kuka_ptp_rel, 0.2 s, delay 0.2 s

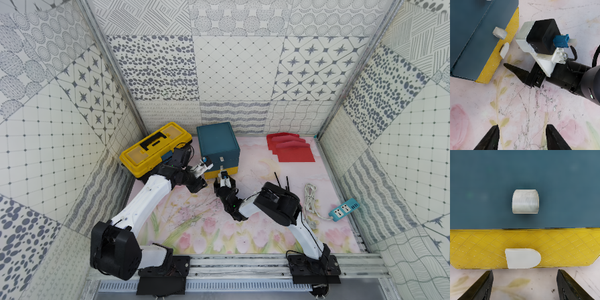R joints 55 133 63 51 43 13, 391 68 44, 95 19 -26, 19 -98 0, 60. L joints -17 76 62 -46 17 31, 300 161 179, 34 -45 -83, -79 -62 1, 43. Camera -110 63 901, 63 -1 -77, -1 -100 0

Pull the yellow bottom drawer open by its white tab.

R: PTP_REL {A1 -0.24, A2 0.49, A3 0.73, A4 -0.02, A5 -0.10, A6 -0.21}
R: GRIP(59.6)
L: GRIP(42.4)
